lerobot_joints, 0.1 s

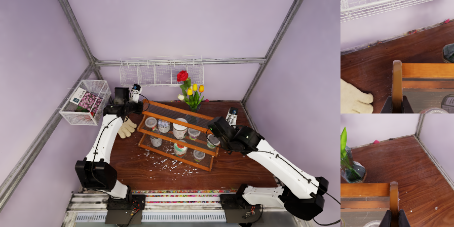R joints 45 71 81 -69 51 50, 274 -213 315, 78 -32 -54, -36 -93 3, 11. L joints -4 89 92 -42 12 11, 439 234 305, 73 -28 -62, -36 -93 0, 11. Camera -123 59 891, 64 1 -77, 0 -100 -1
{"right_j1.pos": 45.2, "right_j2.pos": 71.2, "right_j3.pos": 81.3, "right_j4.pos": -69.2, "right_j5.pos": 51.4, "right_j6.pos": 50.3, "right_grip.pos": 12, "left_j1.pos": -3.7, "left_j2.pos": 88.7, "left_j3.pos": 92.0, "left_j4.pos": -42.2, "left_j5.pos": 12.3, "left_j6.pos": 10.6, "left_grip.pos": 11}

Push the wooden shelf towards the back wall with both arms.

{"right_j1.pos": 44.9, "right_j2.pos": 70.9, "right_j3.pos": 82.0, "right_j4.pos": -67.4, "right_j5.pos": 50.8, "right_j6.pos": 48.4, "right_grip.pos": 0, "left_j1.pos": -4.0, "left_j2.pos": 88.9, "left_j3.pos": 93.0, "left_j4.pos": -40.7, "left_j5.pos": 12.2, "left_j6.pos": 9.4, "left_grip.pos": 0}
